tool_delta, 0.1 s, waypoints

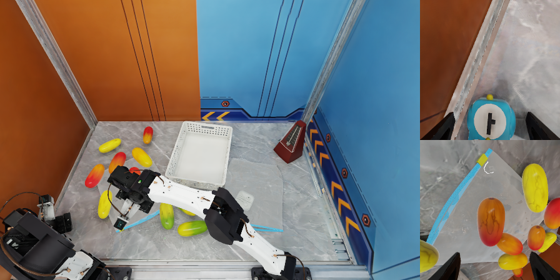R -275 781 375, -38 89 26, -84 -44 30, 80. L -589 868 320, -31 80 51, 93 13 35, 84. Camera 890, 1 76 65, 100 -1 0

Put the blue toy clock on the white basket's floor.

R500501503500500500501 L499501502499500500501
